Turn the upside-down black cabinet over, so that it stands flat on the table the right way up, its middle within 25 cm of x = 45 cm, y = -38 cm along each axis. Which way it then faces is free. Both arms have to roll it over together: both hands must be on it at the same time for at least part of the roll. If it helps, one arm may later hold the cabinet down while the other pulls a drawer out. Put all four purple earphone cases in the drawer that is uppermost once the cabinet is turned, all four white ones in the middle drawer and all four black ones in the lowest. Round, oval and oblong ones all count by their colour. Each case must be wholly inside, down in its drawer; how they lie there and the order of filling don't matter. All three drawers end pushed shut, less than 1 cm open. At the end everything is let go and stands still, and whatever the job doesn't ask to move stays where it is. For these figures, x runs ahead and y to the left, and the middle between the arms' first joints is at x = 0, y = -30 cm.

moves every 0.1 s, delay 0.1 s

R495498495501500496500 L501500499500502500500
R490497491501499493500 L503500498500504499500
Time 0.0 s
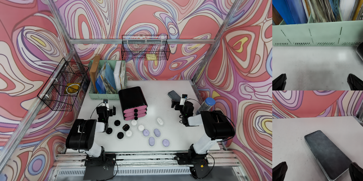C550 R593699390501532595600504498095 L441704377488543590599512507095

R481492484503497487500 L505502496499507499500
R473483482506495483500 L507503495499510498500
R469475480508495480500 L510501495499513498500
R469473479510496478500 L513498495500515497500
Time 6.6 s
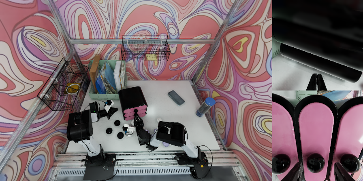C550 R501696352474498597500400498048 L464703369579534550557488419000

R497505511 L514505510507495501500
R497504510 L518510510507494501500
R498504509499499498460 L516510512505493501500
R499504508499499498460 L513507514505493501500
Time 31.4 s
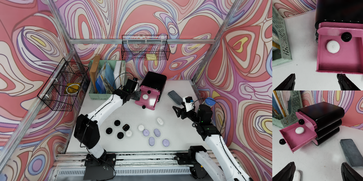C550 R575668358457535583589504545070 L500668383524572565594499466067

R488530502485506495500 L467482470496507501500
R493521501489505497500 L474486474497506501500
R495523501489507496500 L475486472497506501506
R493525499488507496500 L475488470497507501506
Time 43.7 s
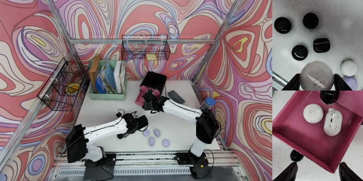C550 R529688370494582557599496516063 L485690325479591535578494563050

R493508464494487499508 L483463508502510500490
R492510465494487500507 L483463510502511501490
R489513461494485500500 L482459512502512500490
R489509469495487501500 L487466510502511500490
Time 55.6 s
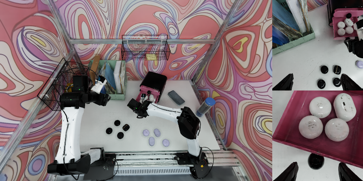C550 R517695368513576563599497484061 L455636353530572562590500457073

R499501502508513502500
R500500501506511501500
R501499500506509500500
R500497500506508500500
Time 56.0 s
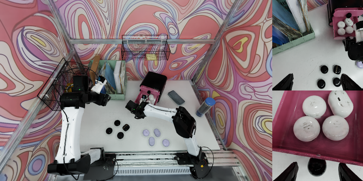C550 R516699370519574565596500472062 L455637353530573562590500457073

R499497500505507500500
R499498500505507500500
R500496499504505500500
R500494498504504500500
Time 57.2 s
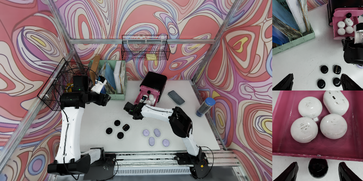C550 R516700370524570567593502464062 L455637353530573562590500457073

R501498500
hold
R502498511
R505497522501501501500
R512498533505501498500
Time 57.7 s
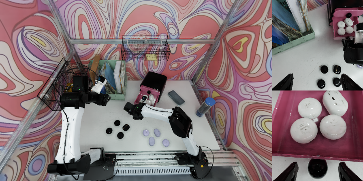C550 R517699370525570567593501464062 L455637353530573562590500457073

R519500542508501495500
R516502535508501494500
R515504533511500493500
R513505532513500492500
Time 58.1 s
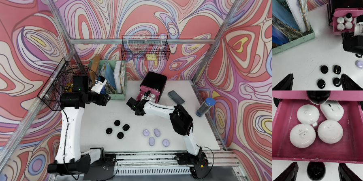C550 R521698380528565571592502462062 L455637354530573562590500457073

R514505533515500491500
R514503536517501492500
R515502536518502492500
R514501535518502493500
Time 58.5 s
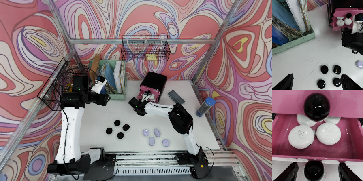C550 R525699387533553578593499462062 L455637354530573562590500457073

R512500534517502494500
R512499534516502494500
R511498534514502496500
R512498533513502496500
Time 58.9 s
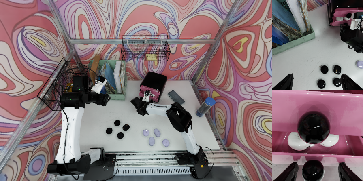C550 R530699396538537585592497460062 L455637354530573562590500457073

R510498529510501498500
R508498526508500499500
R505498522505500500500
R503498520504499501500
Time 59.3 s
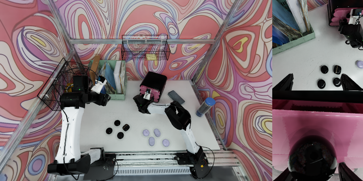C550 R532698403539530587591498459062 L455637354530573562590500457073

R502500515503499501500
R501499513502499502500
R497498500502499502500
R492496488502500503500
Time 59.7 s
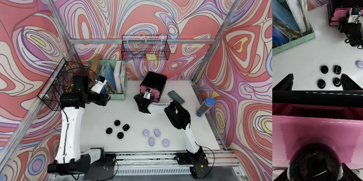C550 R532698404539528587592497460062 L455637354530573562590500457073

R489495475501498503500
R486494463499497502500
R488491467499497503500
R492486466499496505500 L504504503
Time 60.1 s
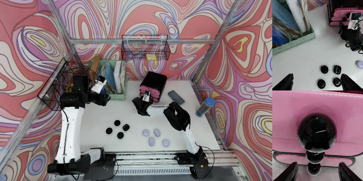C550 R529700397538530588592495462062 L455637354530573562590500457073

R499487464497496506500 L509507506501499500500
R502491458495495505500 L512510508502498500500
R498493468496495505500 L510504506503498499500
R498497467495494506500 L514502510506497498500
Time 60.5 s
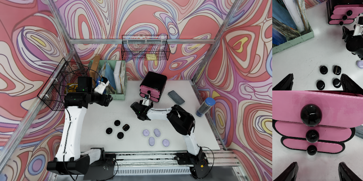C550 R528698385534533588594495466062 L457641355530574560590499456073

R502501465493494506500 L520502514508496498500
R504502457491493505500 L528507517509497497500
R501499466493494506500 L520503516508496497500
R502499466493494506505 L519503519509495497495
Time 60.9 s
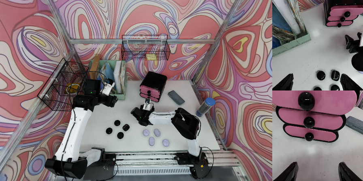C550 R528698374529538588596494471062 L465647358531572562589500455073

R506503465493495505505 L522502522511495496495
R509505459491494504500 L530508524511496496500
R506503465493495505500 L523504521510496496500
R508503465492495505500 L524502523511495495494
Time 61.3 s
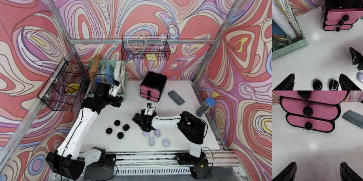C550 R529698363523543587597494477066 L474653362532569565590501456069

R510504464492496505500 L526504525512495495494
R513506458491495504500 L532510526512496495500
R510505465492495504500 L526507523510496495500
R513507465491496503507 L525505524511495494495
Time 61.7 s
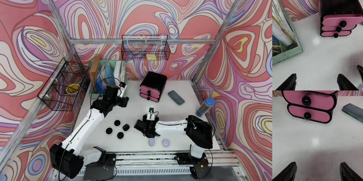C550 R532699352518548586598495482066 L483659367533563570590502456063

R516508464491496503507 L527503524513495493495
R518509458490495503500 L533508525514496493500
R515508465491496503500 L526505521512497494500
R517508466491497503500 L525503522513496493495
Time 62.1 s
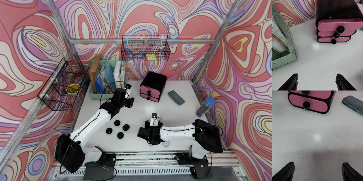C550 R535700340512553584599496488072 L492666372534557575590502457059

R520510465491497502500 L527501523514496492495
R524512459490496501500 L533505523515497491500
R520509467491497501500 L526504519512497493500
R522510469491498501500 L526503519513497492500
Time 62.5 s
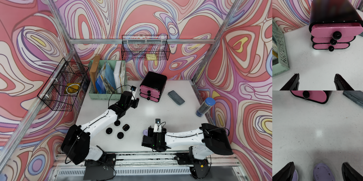C550 R539701330507558581600497494072 L501673377535550579591503458054

R526511467490498501500 L528500521515497491500
R530513461489496500500 L534505522516498490500
R526511470490497500500 L526504517513498492500
R526511473491499500500 L525498517514498491500
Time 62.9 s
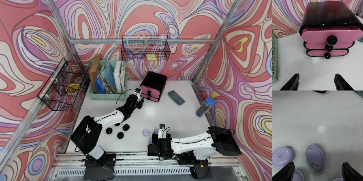C550 R545703319501563577600499500072 L510680382537541583591503458054

R526511476492499499500 L524491518515498490500
R526511474492498499500 L526491518515498490500
R525510478493499499500 L524494515513499492500
R522508484494501499500 L520487513512499492500
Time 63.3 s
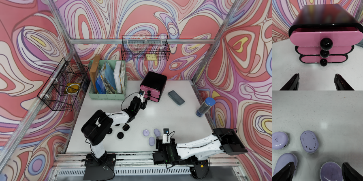C550 R549704312496567574600500504072 L517685386539532587591502459054

R520508487494501498500 L516482513511499492500
R518507489495501498500 L515481512510499493500
R516506490495501498500 L514483511509499494500
R515506491496500497500 L513488509508499495500
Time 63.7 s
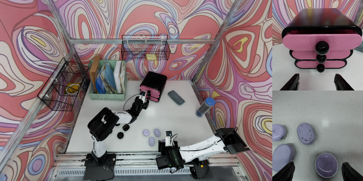C550 R552705308495569572600502506072 L521686388540525588591501459054

R515506492496500497500 L512490508507499496500
R515506492496500497500 L512491507507499496500
R515506493496501497500 L511490507506500496500
R513505495497501497500 L509488506506500497500
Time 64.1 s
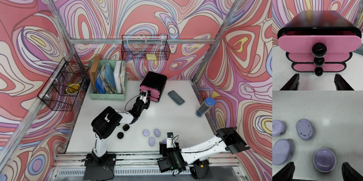C550 R554706305493570571600503507072 L523687389540521589591500459054

R512505498498501497500 L507487505505500497500
R512505499498501496500 L507487505504500497500
R511504499498501496500 L506488505504500498500
R510504499498501496500 L506489504504500498500
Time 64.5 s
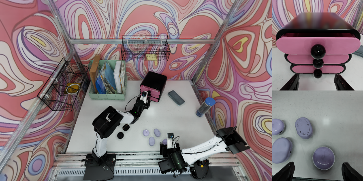C550 R554706305493570571600503506072 L524687390540519590591499459054

R509503499498500497500 L506491504503500499500
R506502499 L505493503
R503501500 L503495501
L501498500
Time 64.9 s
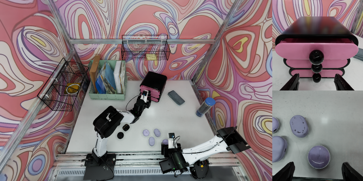C550 R557707305495572569600501506072 L525684391541516590591499459054

hold
hold
R501512506 L504502511
R502523513502500499500 L509503521500502500500
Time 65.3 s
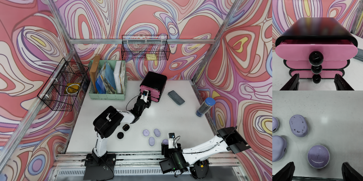C550 R557707304496572569600500506072 L525684391540516590591499459054

R499528515 L511504527
R492526514 L510507524499503502500
R486519509502498505500 L504508519498502502500
R485515507502498505500 L502509514498502502500
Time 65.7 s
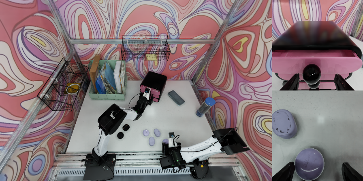C550 R561715308500572569600496504072 L530683398541513590591499459054

R488509505502498504461 L501509509497502502500
R488504505502499504461 L500509506497502502500
R490501505502499504479 L499508504497502502460
R492500504502500504484 L498507503498501502460
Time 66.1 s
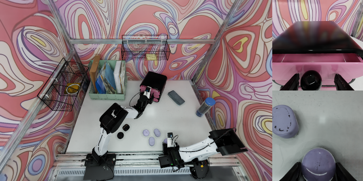C550 R559718309498572569600497506050 L531684400541513590591500459044

R490494500501500505484 L499505501498502501478
R487487496501500506484 L500503501498502501484
R488481493500500506490 L497504489498502501484
R489477492500501505490 L494506478498502501484
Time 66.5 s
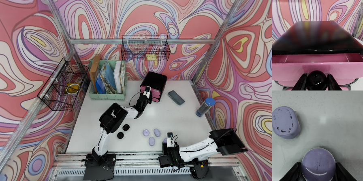C550 R558717309497572569600498507050 L531684401541513590591500459030

R494476492500501504490 L486508466498501501490
R499477492 L478509458497499501490
R501480494 L480508463497499501490
R500478496 L480508464497499501490
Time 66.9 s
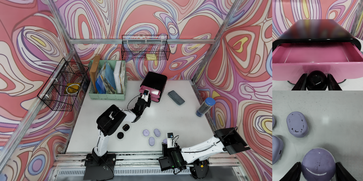C550 R556711306494572569600501508050 L527685392541513590591500458030

R500476499500502500490 L479508462497499500490
R499478499 L481507466497499500490
R499472505 L480507466497499500490
R500467512501500500490 L480507466497499500490
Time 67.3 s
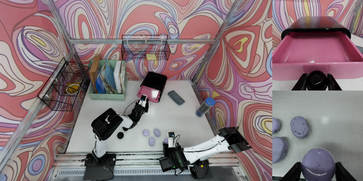C550 R557705306495572569600501507050 L522686382541513590591500458030

R498461519 L480507466497499500490
R497458524503499499490 L481507469497499500490
R495459526503497498490 L484506477497499500490
R493460528504496498490 L486505481497499500490
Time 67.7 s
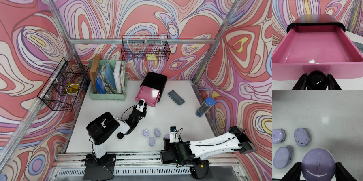C550 R557696310495573568600503504050 L518687372541513590591500458030

R491462530503495499490 L489504488497499500490
R490463530502495500490 L491504492
R487465530502494500490 L492504495498499500519
R483466530501493502490 L492504495498499500519
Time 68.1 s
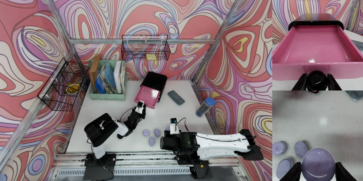C550 R558686319497573568600500504050 L517687369542514590591500458031

R480467533501493502490 L489502487497499500515
R478467535502493503490 L486499479497499500500
R476467537503493504490 L486496476497501501500
R475469539503493504490 L489494477497502502500
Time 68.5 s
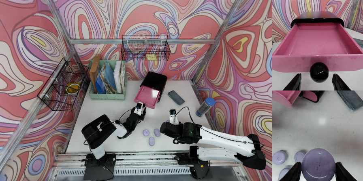C550 R557678329498574567600497506050 L514687366541515590591500458048

R475469541504493504490 L491501480494506507500
R474468542505493505490 L493509481492511512500
R472469543505493506490 L496517480489515516500
R472469545505494506490 L500524478487519519500
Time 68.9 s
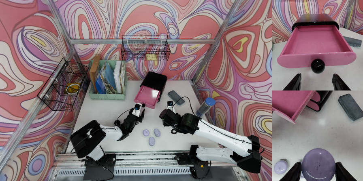C550 R555673340498575566600495508050 L512683360545518588589502454048

R471470547506494507490 L503528479486520521506
R471471547506494507490 L506528479486521521506
R471473548507494507490 L508526478486521521508
R471473549507495507490 L508523478487521520505
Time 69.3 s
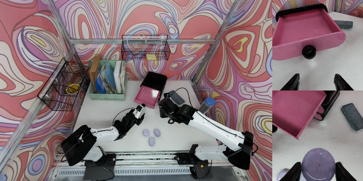C550 R551669351496576565599495511050 L512688355554536576579511439054

R470475550508495507490 L507524477486521520507
R469476550508495508490 L506526476485520520505
R469479550508496508490 L507525474485520520508
R468481551508496508490 L507525471485520520505
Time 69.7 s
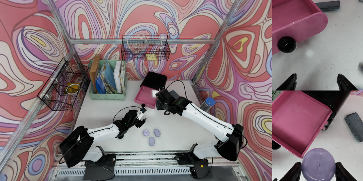C550 R546667363494576565599495514050 L515693350558554561564517425064

R467483551508496508490 L507527469484521521507
R467485551508496508490 L506528468483520521505
R467487550509497508490 L505525467483520521505
R466489549509497508490 L504523466483519521500
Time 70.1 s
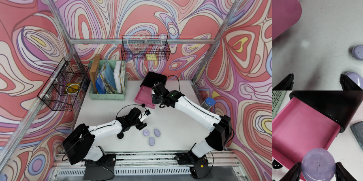C550 R539668375492576565598496517050 L517698344555571545547518413072

R465492548509497508490 L502521466483519521500
R466493547509497508490 L501520466483518521500
R473490538509498508490 L497517472486513516500
R475489534509498508490 L496515472487512515500
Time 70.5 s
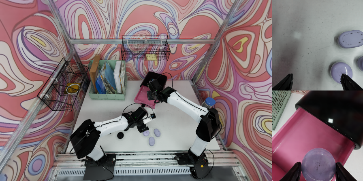C550 R532671385490575565598497519050 L520702338546584527529515405074

R476488532509498508490 L495513473487511515500
R475488534509498508490 L498510475487511514500
R480488529509499507490 L497508480489508510500
R482489526508499507490 L494508480490507510500
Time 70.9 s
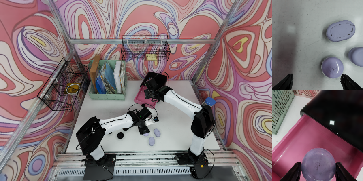C550 R528674390488575565598497521050 L521704334537591517518511402074

R483488525508500507490 L493508480490507511500
R482488525508500507490 L496507480490507510500
R482489525508500507490 L496506482490507510500
R485489522508500507490 L493506484491505508500
